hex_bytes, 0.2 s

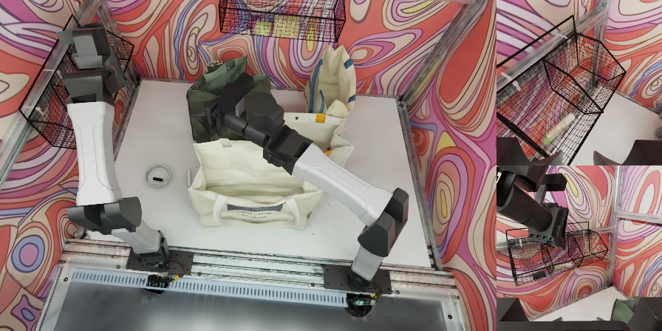R -107 578 466, -83 2 55, 55 0 83, 39. L -354 576 555, -42 51 75, 88 2 48, 36. Camera 961, 1 88 48, 100 -1 0

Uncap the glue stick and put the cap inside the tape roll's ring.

80080080080080080079A8C67F59147497E28D8812
